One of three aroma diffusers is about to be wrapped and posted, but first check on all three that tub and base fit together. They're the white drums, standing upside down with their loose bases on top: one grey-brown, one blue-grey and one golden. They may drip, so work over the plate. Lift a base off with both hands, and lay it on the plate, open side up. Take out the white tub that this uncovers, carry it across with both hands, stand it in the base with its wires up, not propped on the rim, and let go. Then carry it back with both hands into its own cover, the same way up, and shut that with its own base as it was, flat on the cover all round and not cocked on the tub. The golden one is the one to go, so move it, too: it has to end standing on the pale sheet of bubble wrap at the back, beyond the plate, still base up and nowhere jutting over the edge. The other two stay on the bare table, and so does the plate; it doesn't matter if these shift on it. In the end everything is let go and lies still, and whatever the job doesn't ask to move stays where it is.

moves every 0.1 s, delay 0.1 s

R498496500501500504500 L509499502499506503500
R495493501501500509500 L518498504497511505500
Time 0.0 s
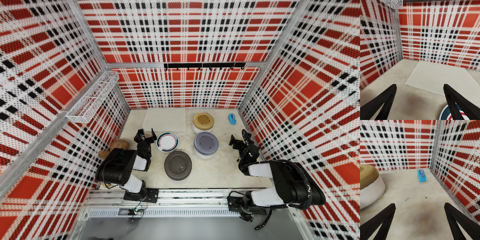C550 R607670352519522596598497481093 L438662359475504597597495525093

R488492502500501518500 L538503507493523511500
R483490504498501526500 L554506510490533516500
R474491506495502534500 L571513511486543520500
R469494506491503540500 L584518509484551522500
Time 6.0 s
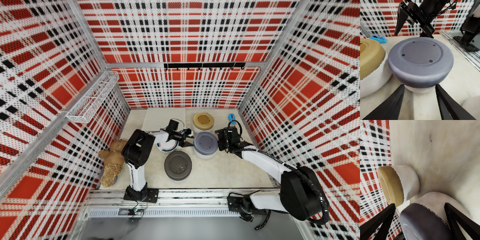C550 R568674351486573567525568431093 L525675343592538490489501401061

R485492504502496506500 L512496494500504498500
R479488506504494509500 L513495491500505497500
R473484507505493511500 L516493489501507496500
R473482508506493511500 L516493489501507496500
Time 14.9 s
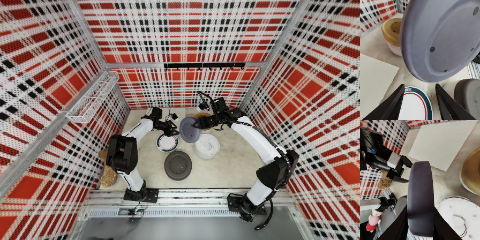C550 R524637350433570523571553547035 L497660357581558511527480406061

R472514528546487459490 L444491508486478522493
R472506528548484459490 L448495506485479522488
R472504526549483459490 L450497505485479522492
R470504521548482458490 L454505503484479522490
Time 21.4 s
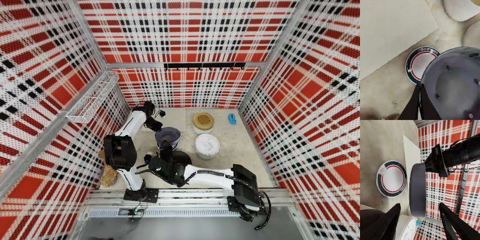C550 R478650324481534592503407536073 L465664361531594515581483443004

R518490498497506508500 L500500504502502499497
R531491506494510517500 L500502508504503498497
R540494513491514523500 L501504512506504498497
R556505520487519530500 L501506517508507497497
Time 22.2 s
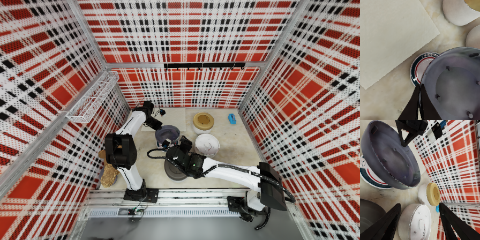C550 R506648332492544589550424542071 L465666367534592521577486437004

R575523513484532539484 L506517512509513496497
R576525508485534538474 L507517510509513496497
R576525504486535537482 L507517510509513496497
R575526498487536536479 L507517508509513496497
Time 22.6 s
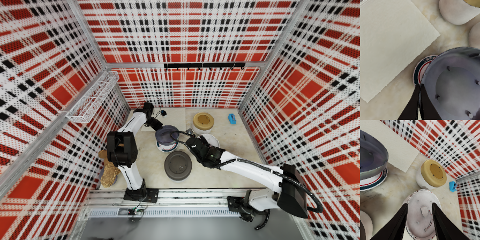C550 R532653338504555583585455526042 L466670370538589524570489429004

R574528493488537534488 L507518508509514496497
R568530488489535530492 L507518507509514496497
R562531485489533526500 L507518506509514497497
R547531485490526520500 L506518505509513497497
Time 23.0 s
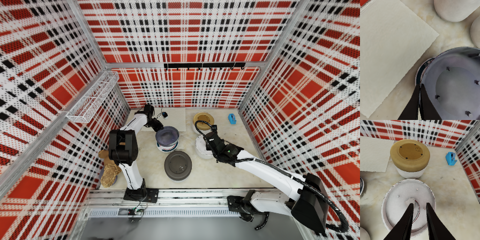C550 R557658338514566574599487493024 L467675372542587526562493422004

R536530486491521514500 L506517505510513497497
R520527489494513508500 L505516504509511497497
R511525492495507504500 L504514504508510497497
R505521494497504502500 L503511503506508497497
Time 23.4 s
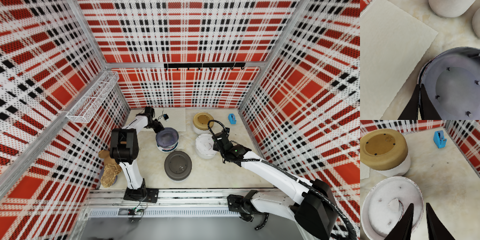C550 R568665335519572566596499473024 L468679374545585527554498416004

R503516497498502501500 L503509501504506497497
R502511499 L502507499503504498497
R501508500 L502506497502503498497
R501507500 L502505497501503498497
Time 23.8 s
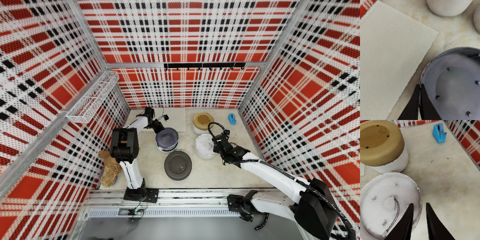C550 R569669334519573565596500472024 L468681375547584529551501414004

R502507500 L502504497501502498497
R502507499 L502504497501502498497
R502507499 L502504497
R502507499 L501501498
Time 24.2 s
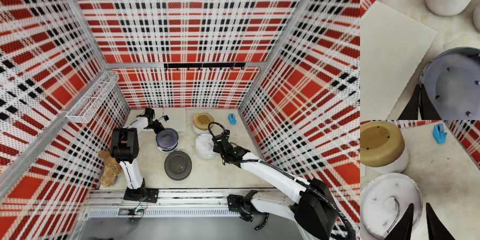C550 R569669334519573565596501472024 L468682374548583528550501413004

R501506499
R501505499
R500504499
hold
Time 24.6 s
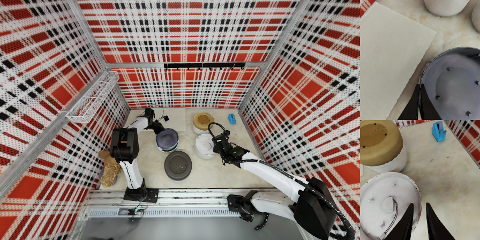C550 R569670334520574564596500471024 L469682374549582529549501413004

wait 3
L499502500
L499506501500500499497
L498512501
L498518502
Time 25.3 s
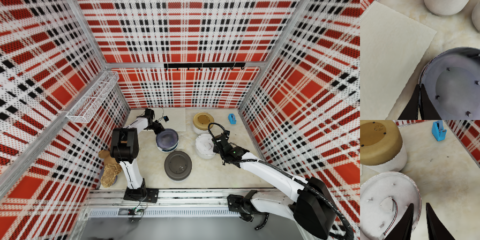C550 R569670334520574564596500471024 L468683374549582528549501413004

L499520501
L501521501498500500497
L501514501
L501509502
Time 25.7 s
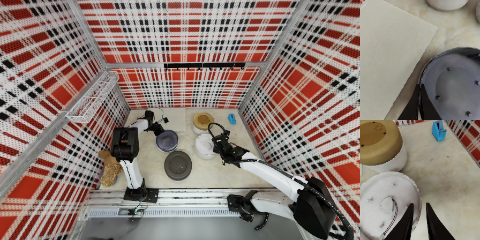C550 R569670334520574564596500471024 L468687374549582528549500413004

L501505501
L501505501
L501505500
L501505500
L501505500
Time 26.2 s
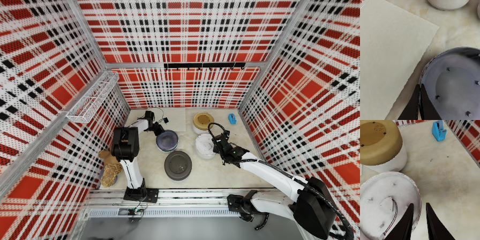C550 R569670334520574564596500471024 L468688374549582528549501413004

L501504500
L501502500
hold
hold
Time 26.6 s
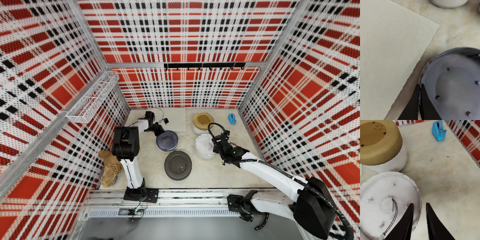C550 R569670334520574564596500471024 L468689374549583527549500413004

hold
L500499500500500500521
L500499500500500500521
L500491500501500500516
L499483501
R500500500500501500500 L499472500
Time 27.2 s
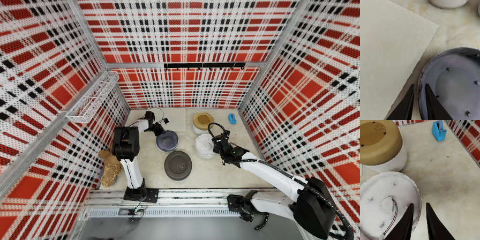C550 R569670334520574564596500471024 L468689374550582527549499413023

R500500499 L498462500500499501500
R500499499500503500500 L505458497496495502500
R501499499500503500500 L512458492492491504500
R501499498500503500500 L529466484487485508500
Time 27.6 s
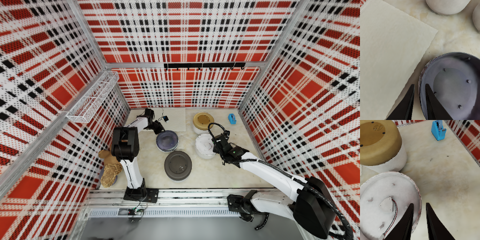C550 R569670334520574564595500470024 L468684374550583526550497413023

R501497498500503499500 L544474476482480512500
R500496498500503499500 L558478469482474516500
R500496498500503499500 L563478467484468519500
R500494499501503499500 L564478467491464518500
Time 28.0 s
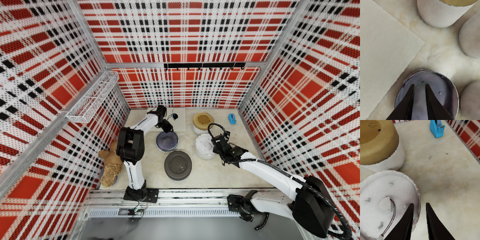C550 R570672333521575562594501467024 L488676368540590517561488421023

R499492500502503499500 L563478468496461517500
R499492501502503499500 L559483470502461514500
R499492501502503499500 L557485473506461511500
R499491502502503499500 L545491478507466507500
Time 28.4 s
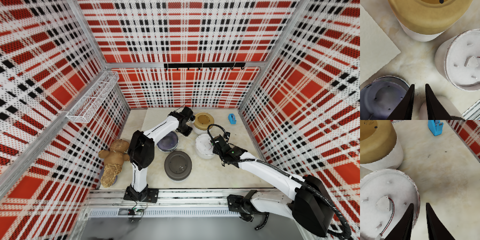C550 R570673332523576561594500465024 L517669355525594521579493439023

R498490502502503499500 L535494485508471505500
R498490502502502499500 L516500495507479504500
R499490502502502499500 L503505504507485503500
R499491502 L493508508505490504500
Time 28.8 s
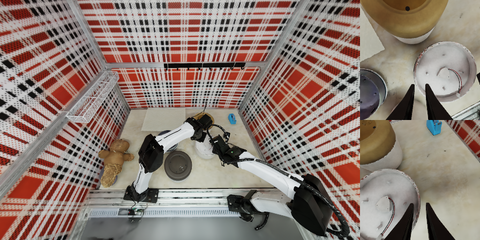C550 R569672332524576560593500463024 L533668347518594528589496454023

R499491502 L492509508505493504500
R499492502 L492507508504495504500
R500496501 L492506508504496504500
L492503508505496504500
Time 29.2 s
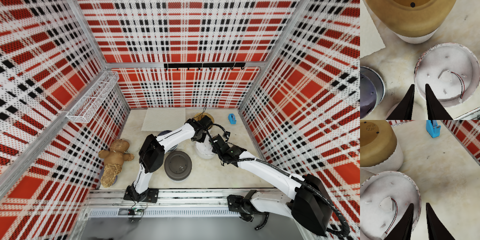C550 R569670332525575561593501462024 L533670347517594529591496459023

L492503507504497504500
L492503506504497505500
L492502507504497504500
L493502505504497504500
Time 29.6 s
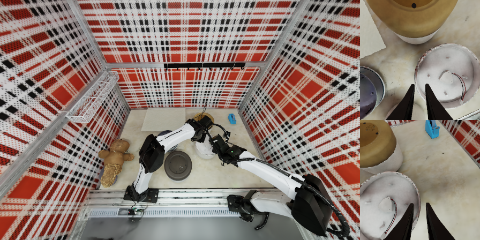C550 R569670332525575561592500462024 L533670348516594531591497459023

L494502504503498503500
L497501502
L499500502
hold
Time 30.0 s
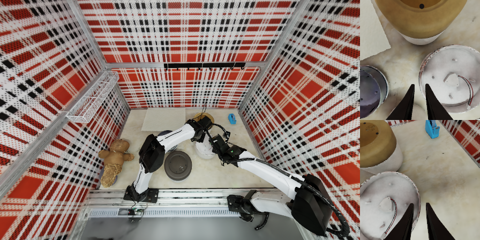C550 R569670332525575561592500462024 L531671349512593534592502461023

hold
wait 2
R499503500 L500503499
R498505501 L501506499
R498511501 L501511499
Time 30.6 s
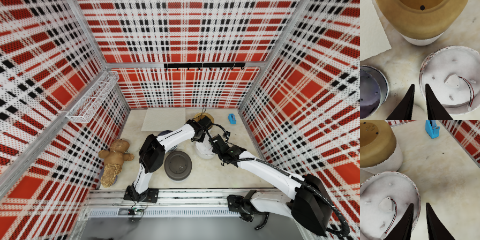C550 R569670332525575561592500462024 L531671349512593534592502462023

R498515501 L502514500
R500517499 L501514500
R502518497 L501512500
R502514497 L502507501
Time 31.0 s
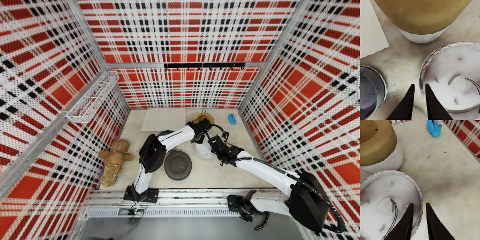C550 R568673333525575562593500462024 L530675348512594534592502461023

R502509498 L503502501
R502507498 L503499501
R502507497 L502499500
R503507496
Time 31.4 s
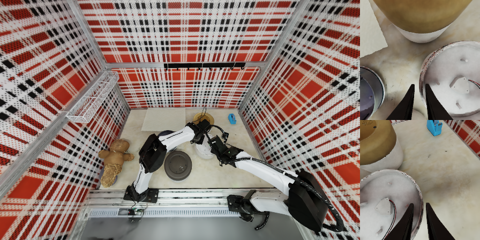C550 R568674333525574562593501462024 L530677349512593534592502462023

R503508496
R503506497
R501503499
hold
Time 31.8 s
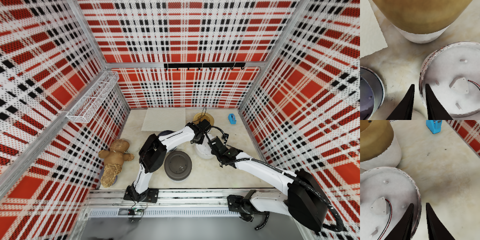C550 R569676332525575561593500462024 L531677349512593534592502462023

hold
R501500500500500500476 L501500500499500500476
R501500499500500500476 L501500500499500500476
R501500499500500500492 L501500500499500500491
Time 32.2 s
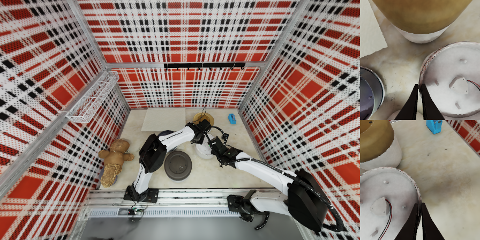C550 R568676332525575562593501462006 L531677349513593534592501462006

R502500499
R502500499
R502500499
R502500499
hold
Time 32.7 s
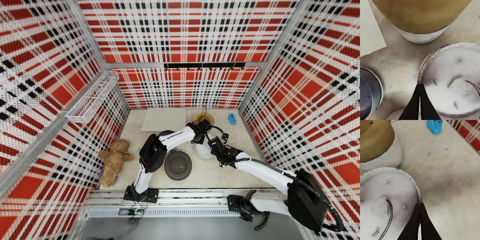C550 R568676332524575562592501462003 L531677348513593534593501462003

hold
hold
hold
R501490498 L499490499
R501481498 L498481498499500501498
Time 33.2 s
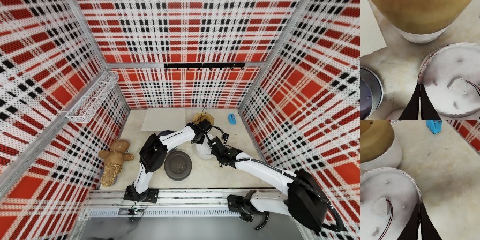C550 R568676332524575562592502462003 L531677349513593534593501462003

R500471499 L499471499
R499463502501500500497 L499464500501500499498
R499472501 L499473500
R499483501 L499484500
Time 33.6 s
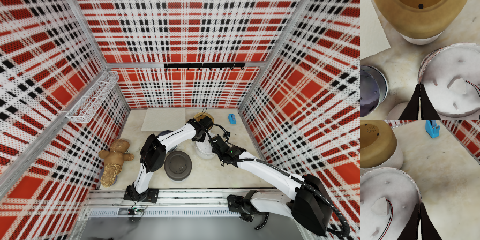C550 R569670332525575562592502461003 L532670349512594533593502462003

R499490501 L499491499
R499491501 L499492500
R498491501 L499492500
R498491502 L499492500
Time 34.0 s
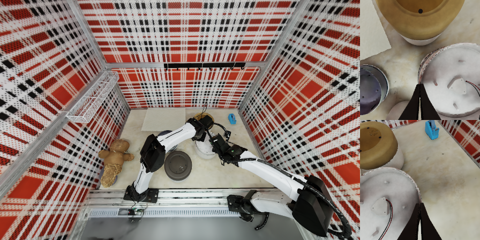C550 R569668332525575562592501461003 L532669349512594533593501462003

R498492502 L498492500
R498493502 L498493501
R497494503 L498493501
R498495503 L498494501
